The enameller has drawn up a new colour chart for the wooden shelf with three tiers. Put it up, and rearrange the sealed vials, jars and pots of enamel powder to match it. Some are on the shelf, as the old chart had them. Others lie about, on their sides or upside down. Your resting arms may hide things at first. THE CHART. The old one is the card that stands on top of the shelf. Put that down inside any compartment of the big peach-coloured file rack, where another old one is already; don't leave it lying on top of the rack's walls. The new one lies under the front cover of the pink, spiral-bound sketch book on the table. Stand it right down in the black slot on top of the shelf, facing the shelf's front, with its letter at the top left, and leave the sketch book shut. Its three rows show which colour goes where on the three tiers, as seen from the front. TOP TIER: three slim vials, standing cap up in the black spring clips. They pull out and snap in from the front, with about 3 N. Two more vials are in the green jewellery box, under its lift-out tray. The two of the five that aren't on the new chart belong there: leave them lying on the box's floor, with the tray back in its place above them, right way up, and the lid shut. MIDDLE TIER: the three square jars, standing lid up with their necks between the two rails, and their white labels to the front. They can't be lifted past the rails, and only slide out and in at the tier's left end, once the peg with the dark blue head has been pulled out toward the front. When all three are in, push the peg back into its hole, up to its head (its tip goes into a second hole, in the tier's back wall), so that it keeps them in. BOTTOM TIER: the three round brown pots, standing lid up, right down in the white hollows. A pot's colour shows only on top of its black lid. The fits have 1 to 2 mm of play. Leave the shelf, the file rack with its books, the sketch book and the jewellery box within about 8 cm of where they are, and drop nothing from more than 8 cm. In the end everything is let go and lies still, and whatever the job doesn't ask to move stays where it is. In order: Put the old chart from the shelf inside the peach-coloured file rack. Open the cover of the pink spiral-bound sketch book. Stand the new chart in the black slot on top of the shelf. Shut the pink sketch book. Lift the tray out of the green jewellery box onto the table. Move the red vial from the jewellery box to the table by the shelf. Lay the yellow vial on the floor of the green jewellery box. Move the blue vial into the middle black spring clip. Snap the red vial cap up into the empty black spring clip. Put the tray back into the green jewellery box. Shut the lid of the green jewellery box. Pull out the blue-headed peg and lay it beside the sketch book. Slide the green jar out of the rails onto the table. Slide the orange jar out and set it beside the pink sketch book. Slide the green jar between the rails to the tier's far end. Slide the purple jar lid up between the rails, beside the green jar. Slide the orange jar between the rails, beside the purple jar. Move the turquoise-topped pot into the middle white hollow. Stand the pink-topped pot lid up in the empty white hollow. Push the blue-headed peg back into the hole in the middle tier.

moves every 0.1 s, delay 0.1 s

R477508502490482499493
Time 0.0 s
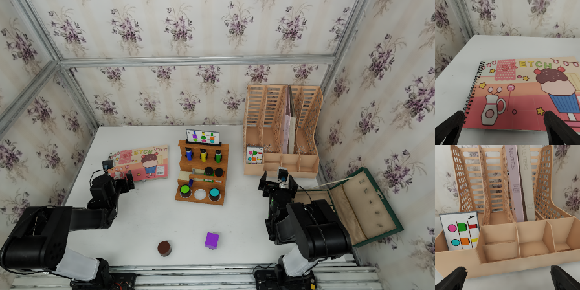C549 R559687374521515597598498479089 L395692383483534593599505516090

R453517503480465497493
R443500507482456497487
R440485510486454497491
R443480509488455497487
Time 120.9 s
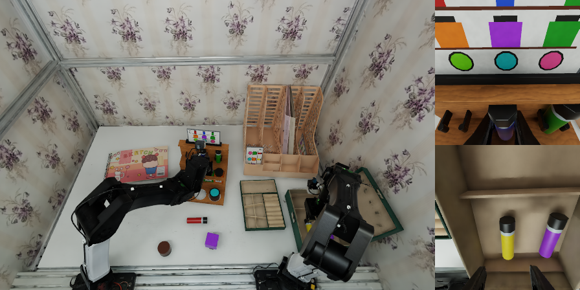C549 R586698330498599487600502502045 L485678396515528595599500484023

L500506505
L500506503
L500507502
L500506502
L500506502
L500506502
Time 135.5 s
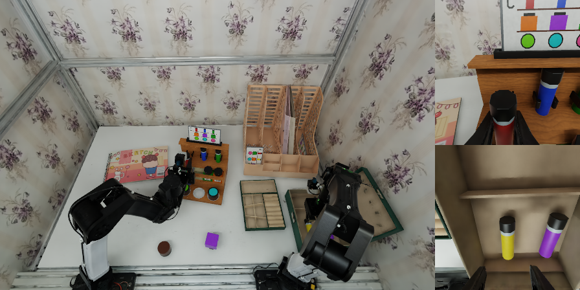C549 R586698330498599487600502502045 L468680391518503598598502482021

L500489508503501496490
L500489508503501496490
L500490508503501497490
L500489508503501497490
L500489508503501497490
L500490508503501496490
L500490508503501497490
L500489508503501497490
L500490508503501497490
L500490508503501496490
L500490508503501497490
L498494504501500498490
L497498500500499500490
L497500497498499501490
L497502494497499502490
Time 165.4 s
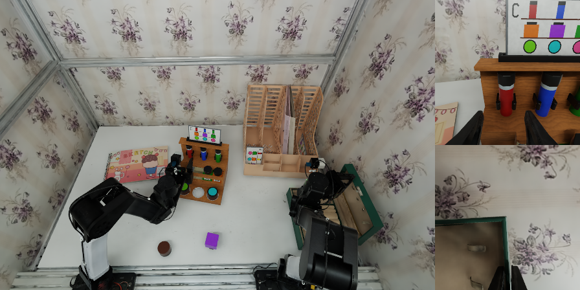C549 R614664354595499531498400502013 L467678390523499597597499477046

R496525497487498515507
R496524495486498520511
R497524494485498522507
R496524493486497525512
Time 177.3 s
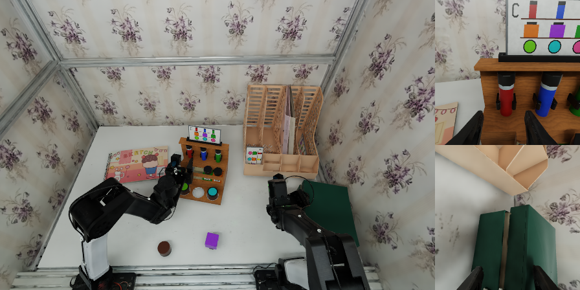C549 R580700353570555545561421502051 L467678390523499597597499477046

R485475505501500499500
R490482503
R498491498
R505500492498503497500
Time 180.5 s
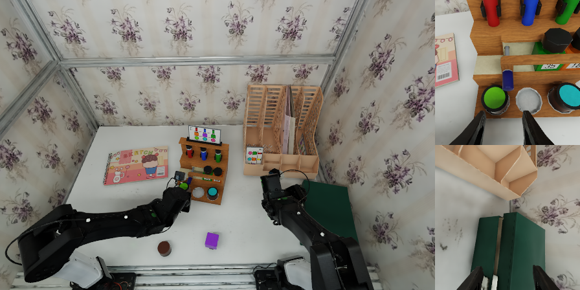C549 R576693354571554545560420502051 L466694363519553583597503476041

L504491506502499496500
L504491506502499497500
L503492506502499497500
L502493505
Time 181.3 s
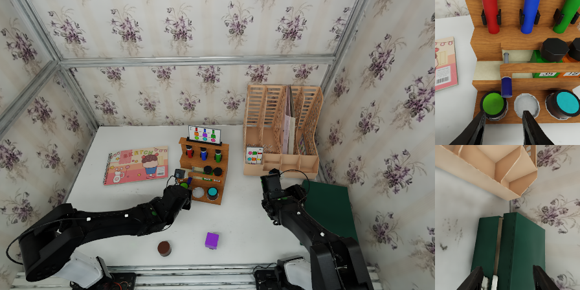C549 R576693354571554545560420502051 L467691365520551584597500477041

hold
L504504509500501499500
L510506518501501498500
L509510523
L508512523501501500500
L504510517
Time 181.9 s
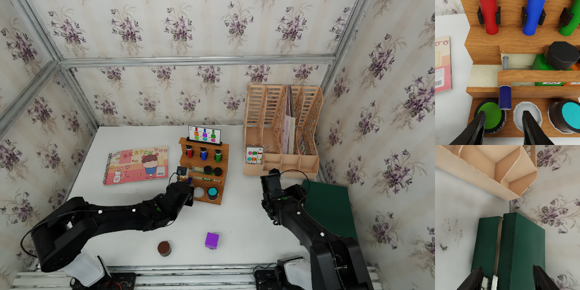C549 R576693354571554546560420502051 L468695370520551584598498478041

L503507514500501501500
L502503507
L503500504
L502500501
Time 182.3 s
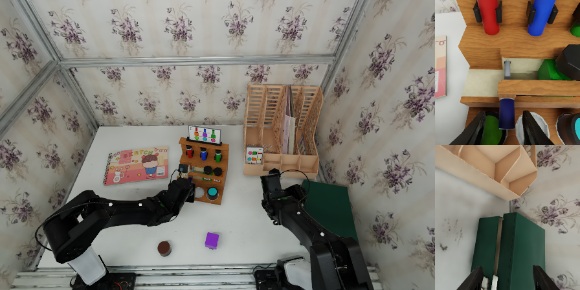C549 R576693354571554546560420502051 L469697374519551584598498479041

hold
hold
hold
hold
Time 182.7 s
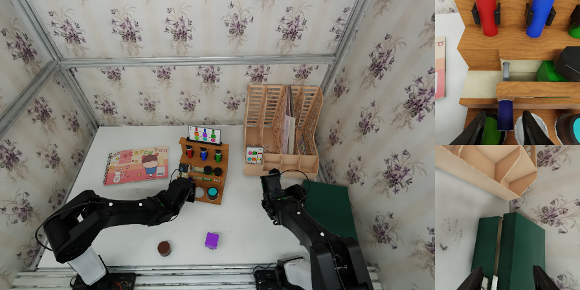C549 R576693354571554546560420502051 L469697374520551584598498478041

hold
L500500499500500501460
L500500499500500500460
L500500500500500500483
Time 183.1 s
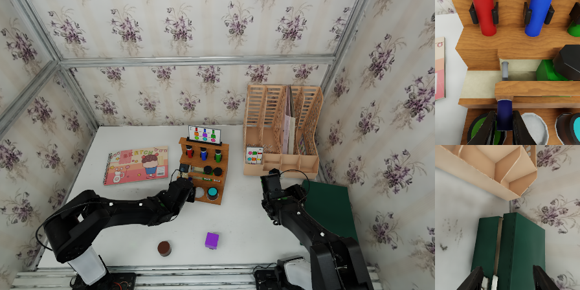C549 R576693354571554546560420502051 L469697374520551583597499477017

L499500500500500500486
L499500500500500500486
L499500500500500500486
L499500499
L500500500
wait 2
L498500497
L497500495500499501490
L497501493
L496502491
L494502488
L492502486
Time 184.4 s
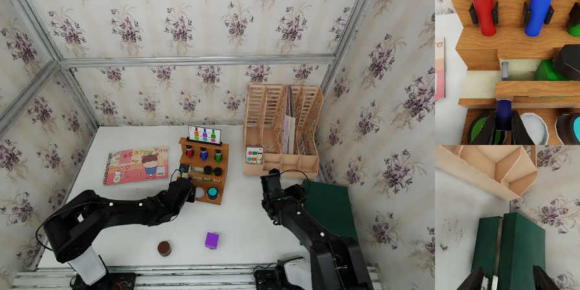C549 R576693354571554546560420502051 L469697374520551584597499477015

L491502482499498502490
L490501479499497502490
L490501477499497502490
L489501476499497502490
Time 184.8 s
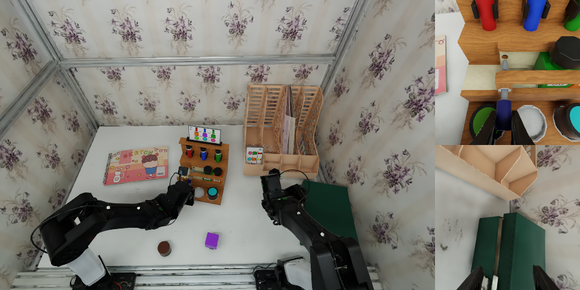C549 R576693354571554546560420502051 L469697371520551584597499477015

L490501476
L490501477500498501490
L491500480
L492500484
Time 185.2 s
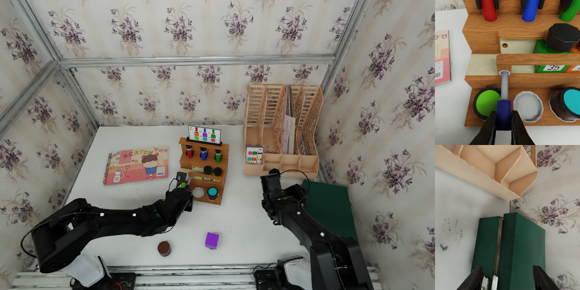C549 R576693354571554546560420502051 L467697365520551584597499477015

L493500487
L493500488
L492501487
L490501487499497502490
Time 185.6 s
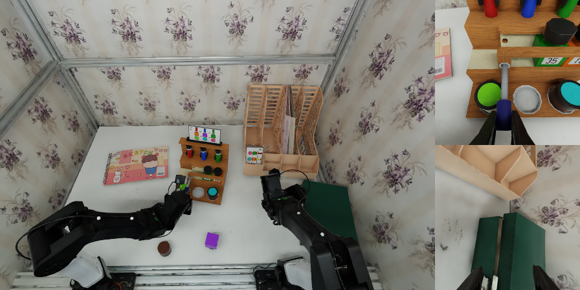C549 R576693354571554546560420502051 L467697362520551584597499477015

L483505480497496505490
L477509474495494507490
L464500469494489508490
L454490468494484508490
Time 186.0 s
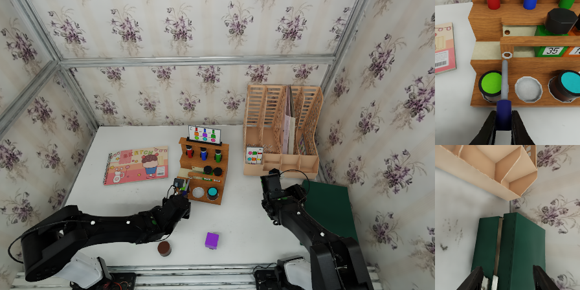C549 R576693354571554546560420502051 L465698358518554582598501478015

L445472484498474501490
L440461499501466495490
L442483509504464493490
L443508511505465492490
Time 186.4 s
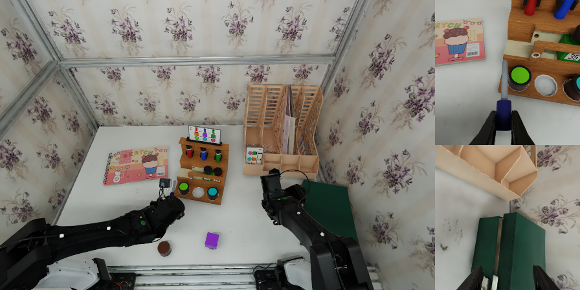C549 R576693354571554546560420502051 L451688356500554584600494504016

L450537503503473497490
L459552498501480501490
L472550496500488503490
L482542496501493503490
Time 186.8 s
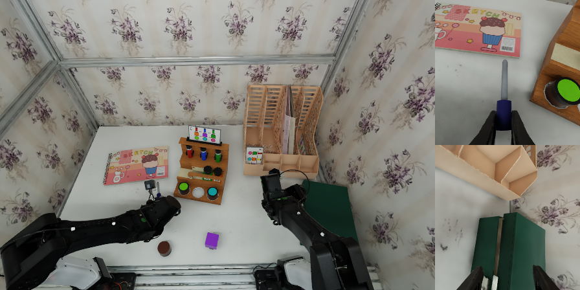C549 R576693354571554546560420502051 L438703356482556581597495525016

L487529496501495504490
L487522495500496505490
L489511496501497505490
L489505496502497504490
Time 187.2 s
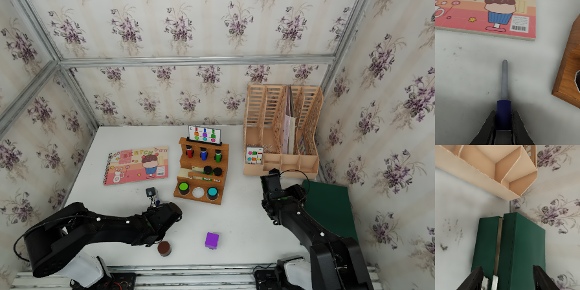C549 R576693354571554546560420502051 L437711355480558579596497526016

L489501496502497504490
L489500496502497504490
L489501495501497505490
L488501495501497505490
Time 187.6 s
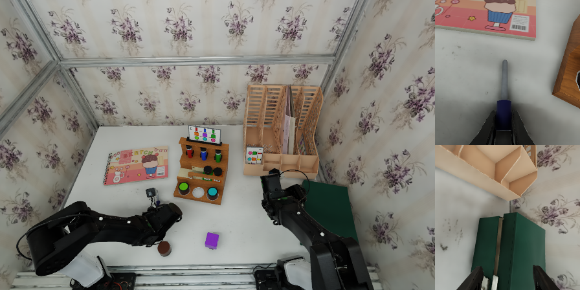C549 R576693354571554546560420502051 L437712355480557580596497527016

L490501495501498504490
L492502496500499504490
L496501497
hold
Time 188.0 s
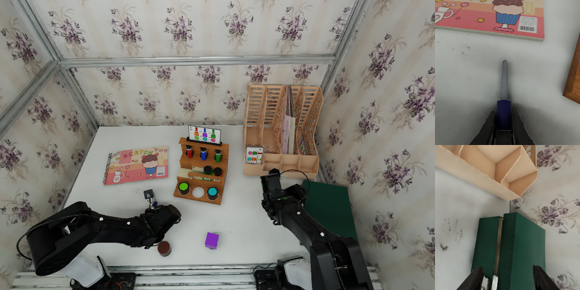C549 R576693354571554546560420502051 L434712354476555580596500529016

hold
hold
hold
hold
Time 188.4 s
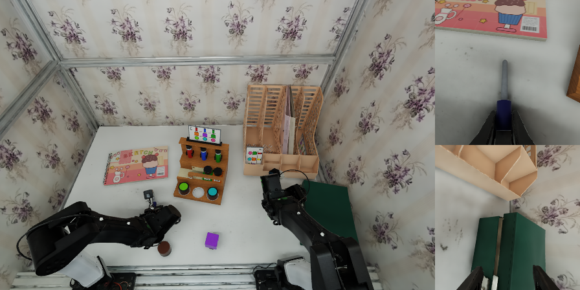C549 R576693354571554546560420502051 L433712354475555580596501529016

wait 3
L501500501500500499525
L501500501500500499525
L501500501500500499521
hold
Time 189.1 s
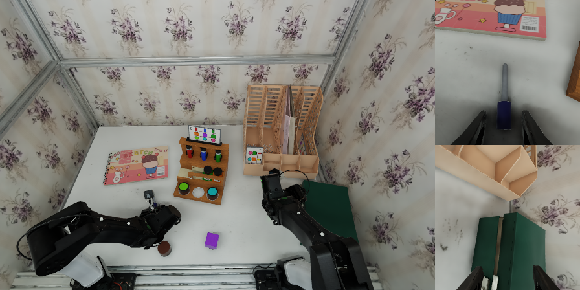C549 R576693354571554546560420502051 L433712354475555580596501529039

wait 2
L497501499499499500500
L494503496498498502500
L490500486496496504500
L487497477495495506500
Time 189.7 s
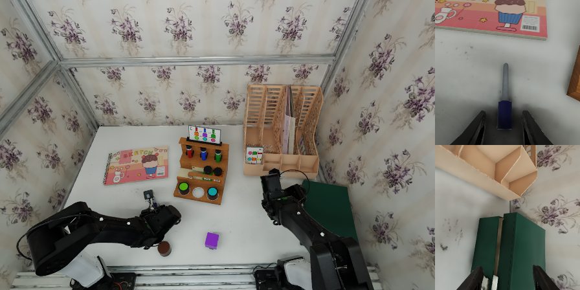C549 R576693354571554546560420502051 L433712353474556579595501530039

L496489469494499507500
L503481464493504507500
L526470472489512505518
L542464482485518503518
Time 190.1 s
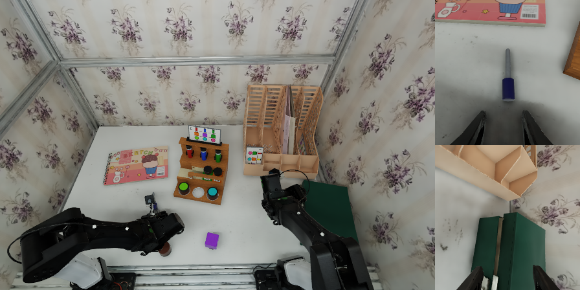C549 R576693354571554546560420502051 L436709345475559577596507526044

L554460499485521500510
L557460510485523500500
L553465518487523501500
L552468525489523502500
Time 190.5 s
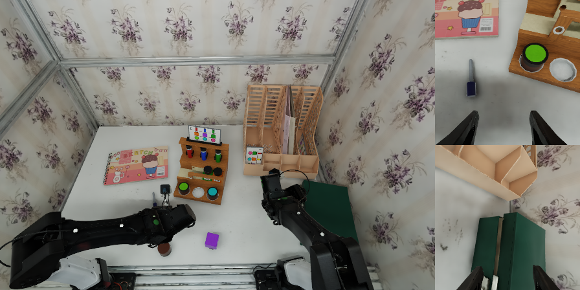C549 R576693354571554546560420502051 L455694347493566575600503507057

L549475530490521503500
L550477531491521504500
L551474534494519501500
L552471536496518499500
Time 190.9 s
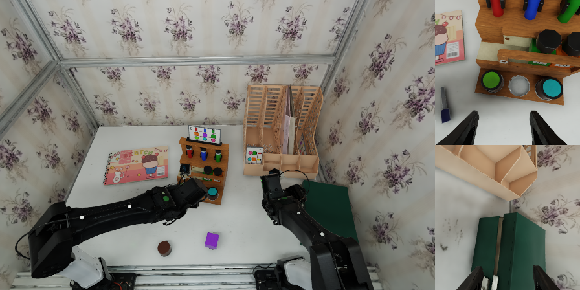C549 R576693354571554546560420502051 L472683359506571571599502490057

L543480535499513498500
L535489533500510497500
L518509525498506500500
L508519522497503501500
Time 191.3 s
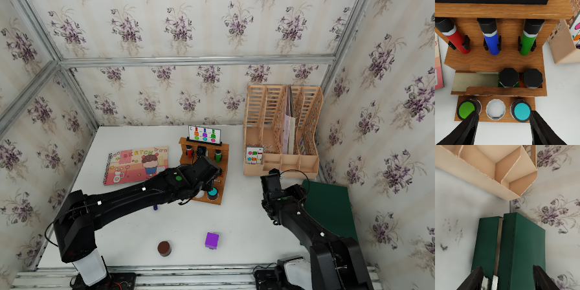C549 R576693354571554546560420502051 L486677371515571569598500479057

L504515515
L505506509
L507497505501503497500
L508494505501502496500
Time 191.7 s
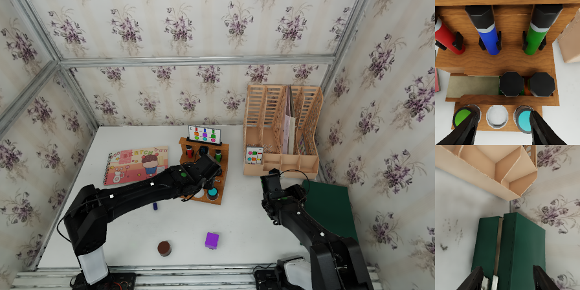C549 R576693354571554546560420502051 L485683374512573567598502480057

L507495504501502497500
L506495504501502497500
L505496504501502497500
L504497503
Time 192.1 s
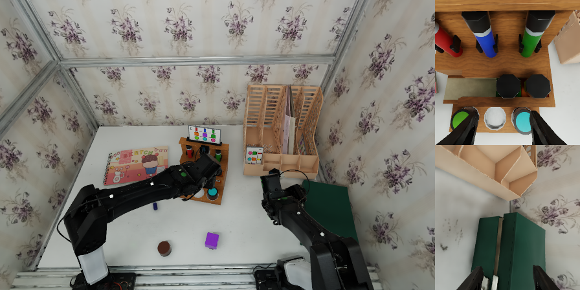C549 R576693354571554546560420502051 L487682374514572568598501478057

L502498502
hold
hold
hold
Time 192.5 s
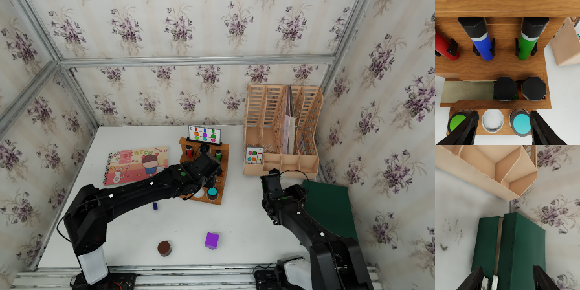C549 R576693354571554546560420502051 L487681375516572568597499477057

hold
L498505507
L497511515501501498500
L496515516
L497519514500500500500
L499523508
L502524505498501503500
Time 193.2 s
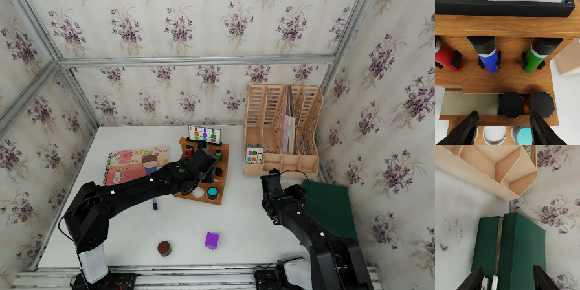C549 R576693354571554546560420502051 L486682380518570569598497478057

L501522506
L500519507
L498515507500501501489
L496513505500502500489
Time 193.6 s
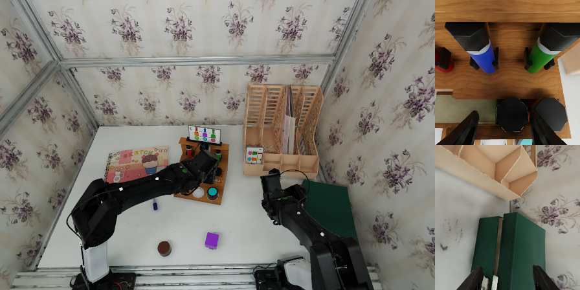C549 R576693354571554546560420502051 L487688383517571569597498478053

L490511503500502500488
L483514501499502502494
L474512501498501502500
L470506502
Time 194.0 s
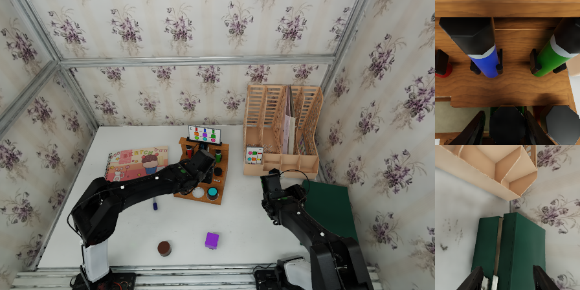C549 R576693354571554546560420502051 L484692385518571568597498476042

L468499502
L466499500
L467499500
L469499499
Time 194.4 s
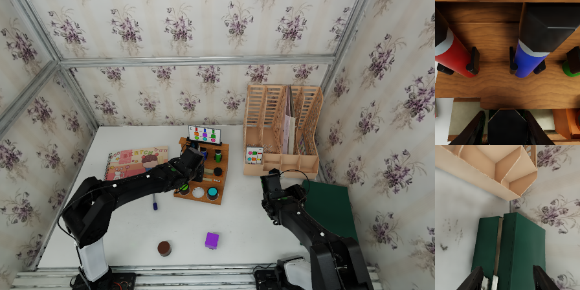C549 R576693354571554546560420502051 L476692387518571568597498477042

L471499499
L473499499
L474499498500500501500
L474499498500499501500
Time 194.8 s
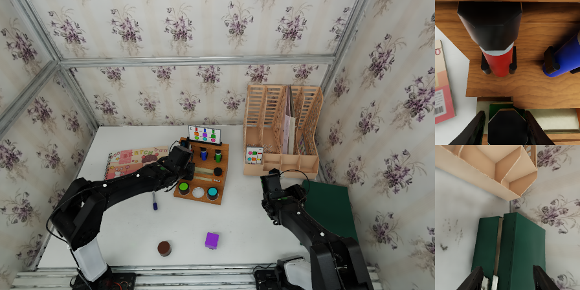C549 R576693354571554546560420502051 L467692389518571568597498477042

L481500496
L488500495
L494500493499500501500
L495501492
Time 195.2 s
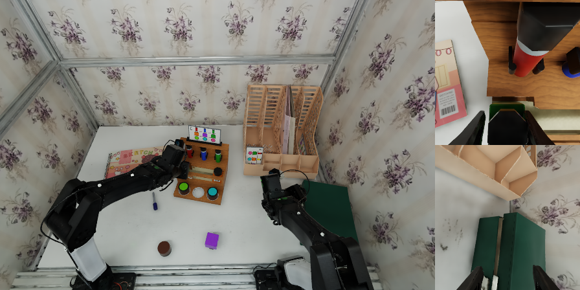C549 R576693354571554546560420502051 L462692390517571568598498478042

L496499490498500502500
L498498489497500503500
L501494492499501502500
L503489495500501500500
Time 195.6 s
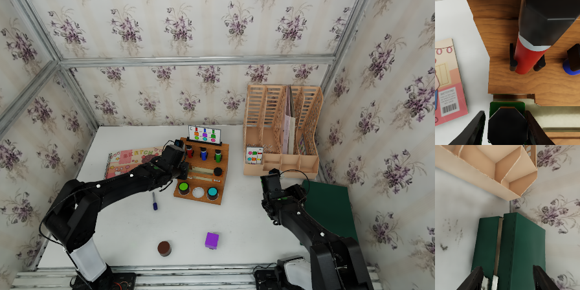C549 R576693354571554546560420502051 L461692389516572567598499478042

L503489496
L503489497
L503489497501500500460
L503489497501500500460
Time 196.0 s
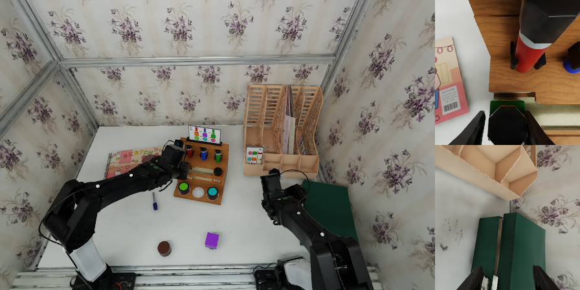C549 R576693354571554546560420502051 L461692389516573567598499478038

L503490497501500500468
L503490497501500499467
L503490498502500499467
L502491500
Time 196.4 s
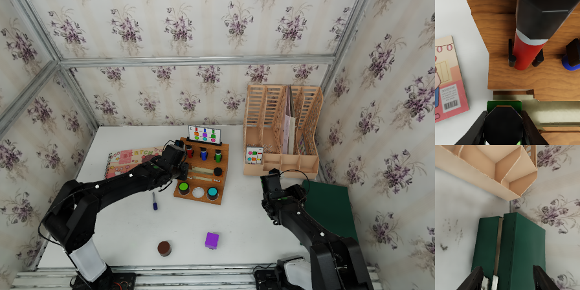C549 R576693354571554546560420502051 L462691388516573566597499477034

L502492502
L500496503
L500498503
L500498502
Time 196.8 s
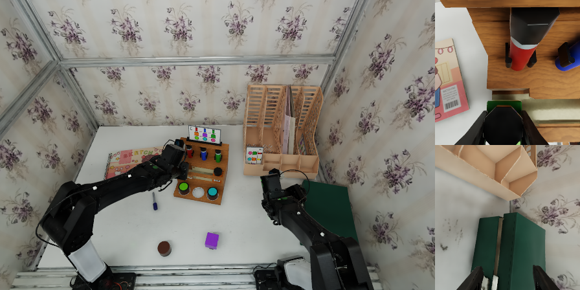C549 R576693354571554546560420502051 L462689388517573567597499477034

L500499502
L500499502
L501499502
hold
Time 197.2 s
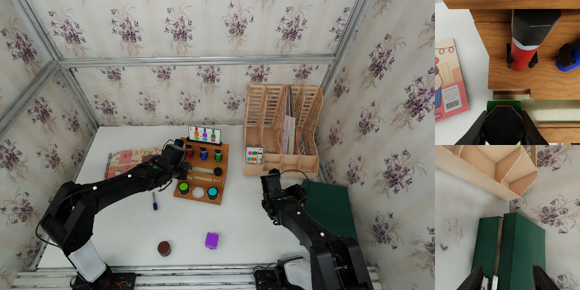C549 R576693354571554546560420502051 L462689388516572567597499477034

hold
hold
hold
hold
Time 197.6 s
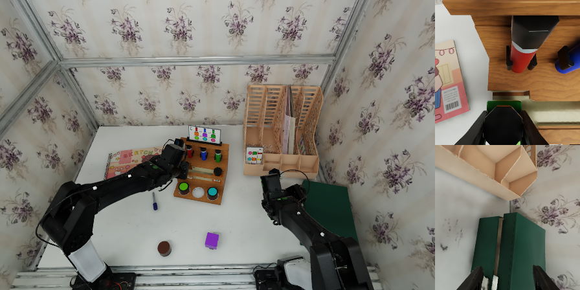C549 R576693354571554546560420502051 L462689388516572568597499478034

hold
L494499497498501502490
L488497494496501503490
L484486492495500503490
L482475489495500503490
L478463480497498502490
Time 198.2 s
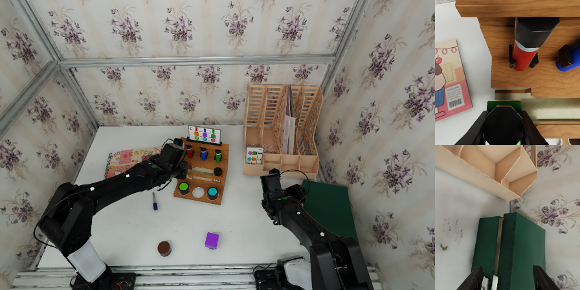C549 R576693354571554546560420502051 L460685388515573567598500478034

L476459470499498502490
L474469452500496500490
L474480441501495499490
L483513431499495499490
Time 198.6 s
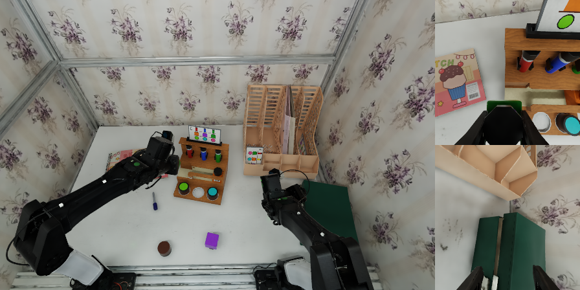C549 R576693354571554546560420502051 L455669380516567572598497481034

L493538431497495500490
L500556433495495501490
L503559437495495501490
L506552446498498500490
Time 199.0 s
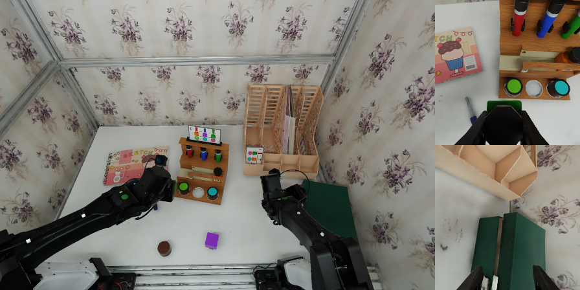C549 R576693354571554546560420502051 L455676357518568571598495480034

L509546454500500498490
L502545472500499500490
L496547485499499502490
L489542494498497505490
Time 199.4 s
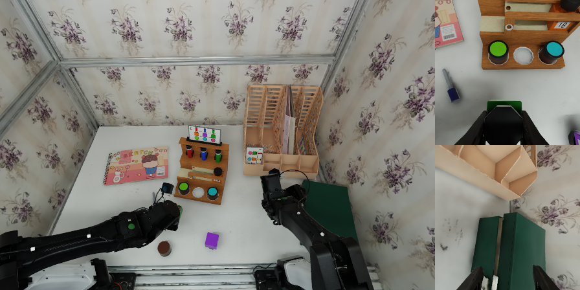C549 R576693354571554546560420502051 L459690341522569569597494475034

L485540496497498508490
L487529497497498507490
L488520497498498506490
L490515498499499506490
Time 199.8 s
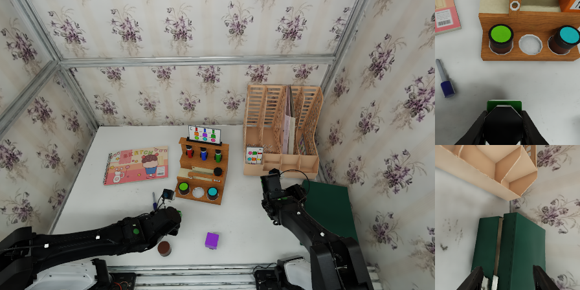C549 R576693354571554546560420502051 L458697341520570569597495477034

L489515497498499506490
L488516497498499507490
L487516497498499507490
L489515497498499506490
